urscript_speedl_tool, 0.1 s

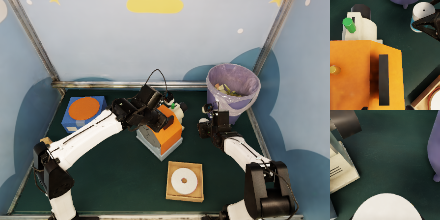R 202 755 540, -19 66 73, 97 1 24, 47. L 1 627 474, 46 76 46, 70 0 -71, 34. Camera 882, 1 76 64, 100 -2 0

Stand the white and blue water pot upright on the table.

speedl(in_tool([-0.124, 0.026, 0.067, -0.16, 0.01, 0.08]), a=5) # right
rq_move(246) # right
speedl(in_tool([-0.008, -0.006, 0.016, 0.01, -0.05, -0.01]), a=5) # left
rq_move(162) # left
